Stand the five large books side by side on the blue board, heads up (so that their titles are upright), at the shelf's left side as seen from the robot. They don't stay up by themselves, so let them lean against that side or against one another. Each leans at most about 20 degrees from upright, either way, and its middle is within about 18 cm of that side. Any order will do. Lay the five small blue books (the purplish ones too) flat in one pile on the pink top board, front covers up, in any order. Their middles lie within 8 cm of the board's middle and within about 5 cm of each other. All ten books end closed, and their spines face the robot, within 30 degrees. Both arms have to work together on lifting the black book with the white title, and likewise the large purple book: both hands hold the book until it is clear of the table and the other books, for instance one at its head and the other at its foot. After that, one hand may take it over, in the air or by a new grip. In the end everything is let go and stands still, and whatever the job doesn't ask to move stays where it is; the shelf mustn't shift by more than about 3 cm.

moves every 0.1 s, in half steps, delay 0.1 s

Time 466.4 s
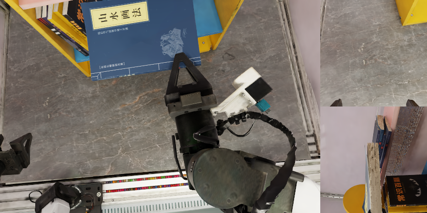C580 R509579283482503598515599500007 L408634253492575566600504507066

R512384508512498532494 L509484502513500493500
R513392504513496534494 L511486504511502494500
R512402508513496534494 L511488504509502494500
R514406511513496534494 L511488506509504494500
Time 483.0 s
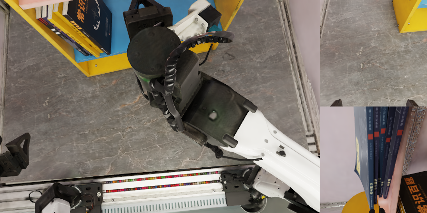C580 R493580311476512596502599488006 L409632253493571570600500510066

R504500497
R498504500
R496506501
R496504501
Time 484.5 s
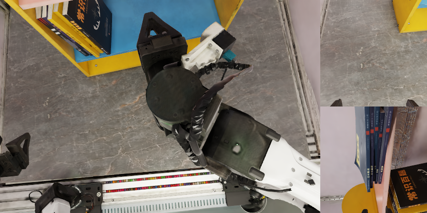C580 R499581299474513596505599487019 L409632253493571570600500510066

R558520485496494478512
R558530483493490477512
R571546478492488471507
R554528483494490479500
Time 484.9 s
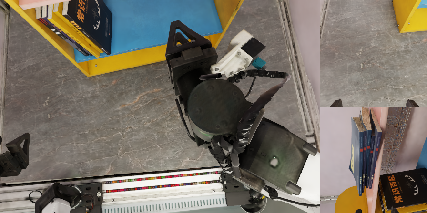C580 R512585295474519595515598485030 L409632253493571570600500510066

R553520479496490480511
R551528480495488476511
R564546475492488471506
R550532482493490477500
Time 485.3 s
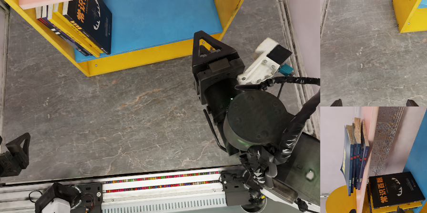C580 R520587292473522594522596484041 L409632253493571570600500510066

R549528480496490478511
R551536478495490476511
R564550475493488473506
R547532481496490480500
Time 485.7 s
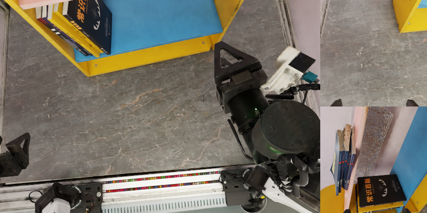C580 R532592288473527592532593483052 L409632253493571570600500510066

R547528479496490480511
R546534477496488478511
R554544475493490475506
R563542469495490476500
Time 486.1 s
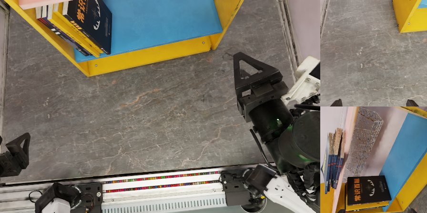C580 R541595284473529592538591483062 L409632253493571570600500510066

R561540466497490476500
R544538473496490478500
R536532475496490480500
R529530480497490482500
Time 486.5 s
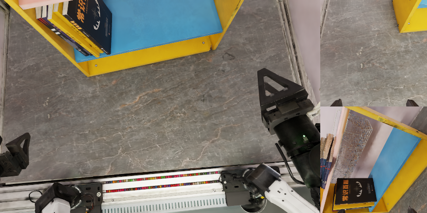C580 R553599278475530592546587484062 L409632253493571570600500510066

R529532480497492484500
R519522484498492488500
R512516488498492490500
R510514490498492490500
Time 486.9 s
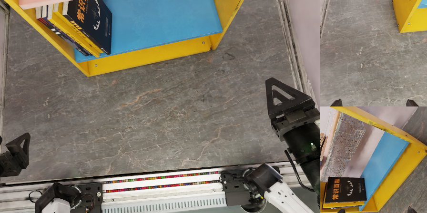C580 R558603276476532591551584484062 L409632253493571570600500510066

R510514490498494492500
R510510490499494494500
R506508491499494494500
R509508492499496494500
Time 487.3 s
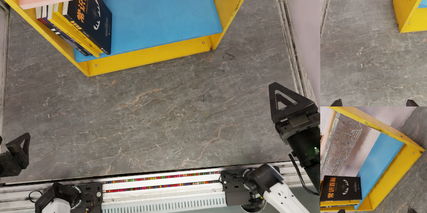C580 R561605274477533591553583483062 L409632253493571570600500510066

R507508493499496494500
R505508495499496494500
R502504498
R498502498
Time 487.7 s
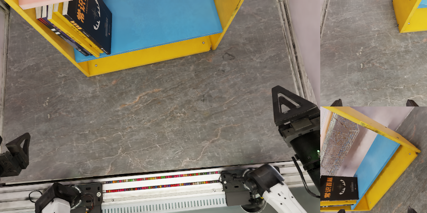C580 R563606273477534591555582483062 L409632253493571570600500510066

R496500501
R496500501
R496498501
hold
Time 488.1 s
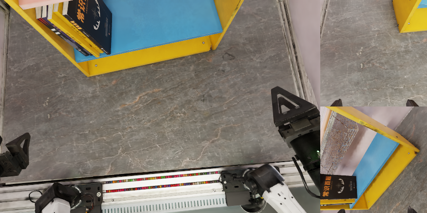C580 R562606273477535591556581483062 L409632253493571570600500510066

hold
hold
hold
hold
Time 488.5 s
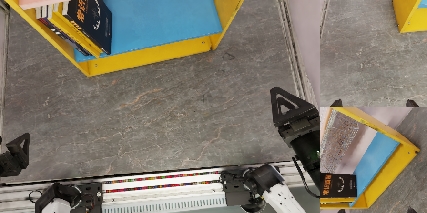C580 R562606272476535590556581484062 L409632253493571570600500510066

hold
hold
hold
hold
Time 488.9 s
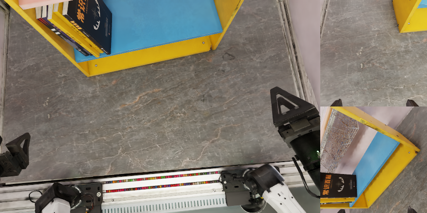C580 R562606272476535590556581484062 L409632253493571570600500510066

hold
hold
hold
hold
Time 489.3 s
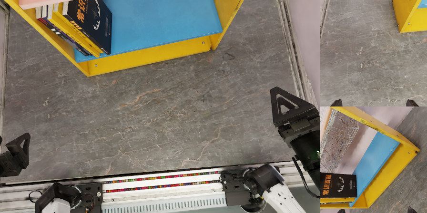C580 R562606272476535590556581484062 L409632253493571570600500510066

hold
hold
hold
hold
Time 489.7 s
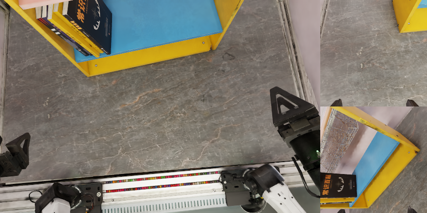C580 R562606273476535590556581484062 L409632253493571570600500510066

done
